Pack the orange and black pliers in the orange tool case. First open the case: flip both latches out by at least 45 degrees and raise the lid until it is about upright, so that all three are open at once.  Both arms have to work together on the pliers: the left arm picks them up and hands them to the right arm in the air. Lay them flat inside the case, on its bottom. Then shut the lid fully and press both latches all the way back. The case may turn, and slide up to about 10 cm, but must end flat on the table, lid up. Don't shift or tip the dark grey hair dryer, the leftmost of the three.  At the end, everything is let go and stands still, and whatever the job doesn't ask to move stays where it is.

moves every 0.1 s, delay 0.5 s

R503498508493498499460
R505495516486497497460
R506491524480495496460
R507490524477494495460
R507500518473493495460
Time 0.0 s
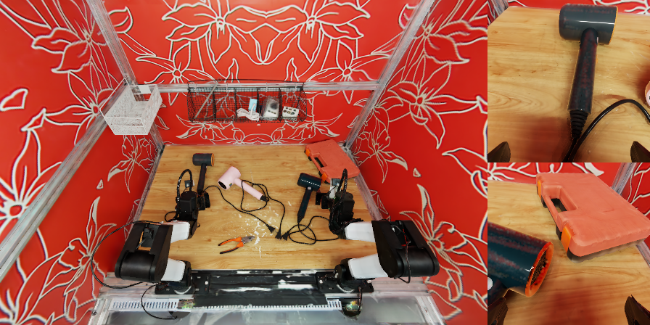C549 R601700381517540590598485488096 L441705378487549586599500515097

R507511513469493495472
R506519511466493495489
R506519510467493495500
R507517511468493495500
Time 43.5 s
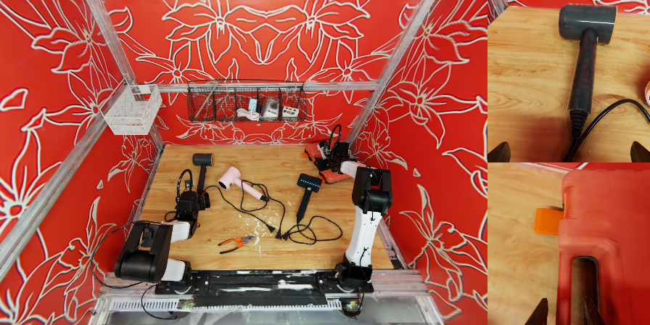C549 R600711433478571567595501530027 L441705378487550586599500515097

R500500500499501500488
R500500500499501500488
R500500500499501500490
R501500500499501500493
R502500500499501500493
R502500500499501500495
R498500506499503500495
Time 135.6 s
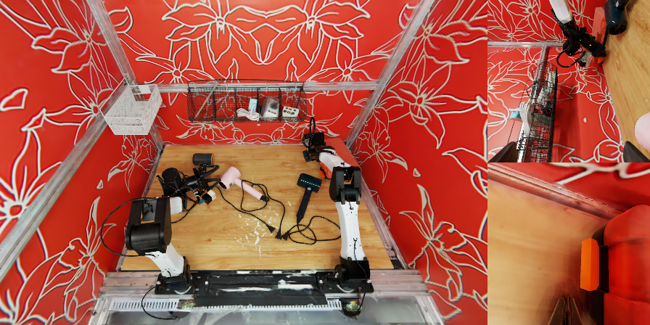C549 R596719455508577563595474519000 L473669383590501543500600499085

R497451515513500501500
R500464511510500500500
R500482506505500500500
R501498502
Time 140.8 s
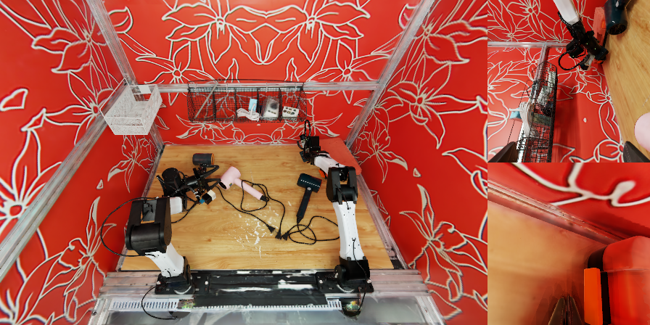C549 R596719461518565574590458515000 L473669383590501543500600499085

R514484506
R515483507
R516482507
R516482506
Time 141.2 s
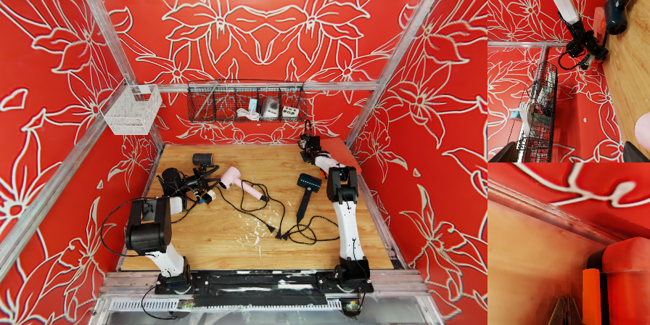C549 R596719461516565574589458517000 L473669383590501543500600499085

R515485504
R513487503
R512488503
R512488503
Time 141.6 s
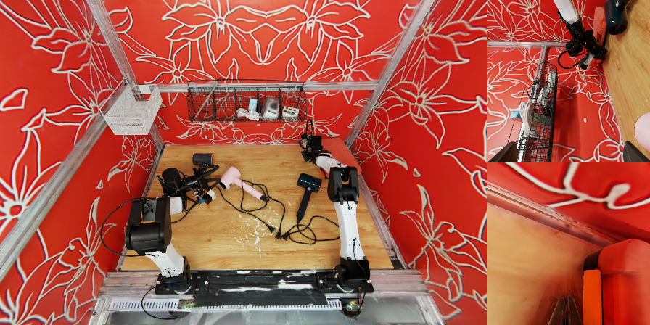C549 R598718462515565574589459517000 L473669383590501543500600499085

R512488503
R512488503
R511490503
R508493502
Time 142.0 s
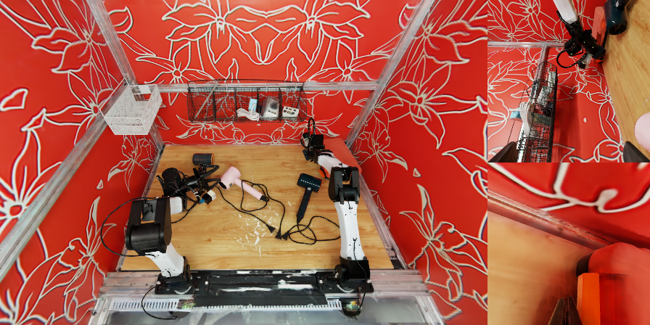C549 R599717462515565575590459517000 L473669383590501543500600499085

R503496500
hold
hold
hold
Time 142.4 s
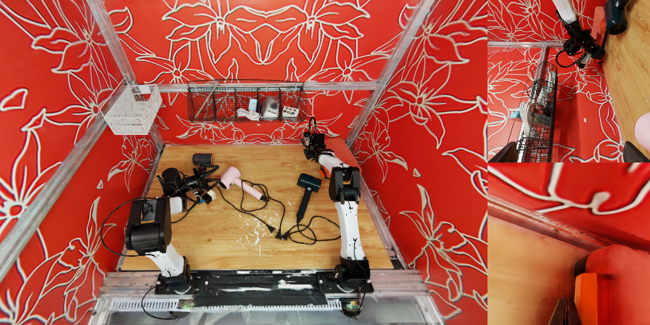C549 R600715463515564575590459517000 L473669383590501543500600499085

hold
hold
hold
hold
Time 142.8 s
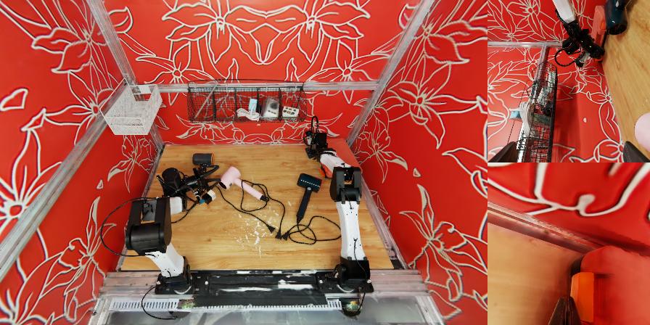C549 R602714463516563576590459515000 L473669383590501543500600499085

hold
R496497500
R492493501
R492486502498502502500
R492480503498504505500
R494475506498506507500
R495480504498507509500
R495497500495505509500
R496516494492503508500
R497527492491501506500
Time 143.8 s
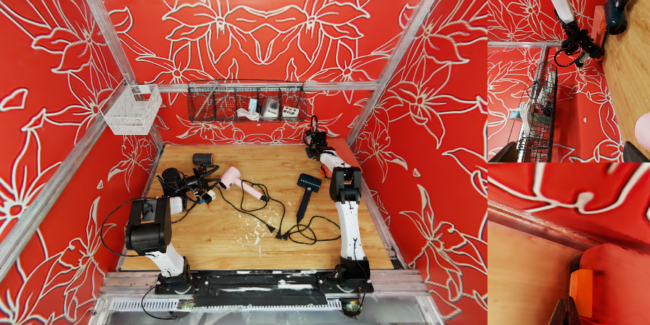C549 R602712463518565574590458515000 L473669383590501543500600499085

R499529492492500505500
R499523496495500505500
R498518499497499505500
R496519499497499504500
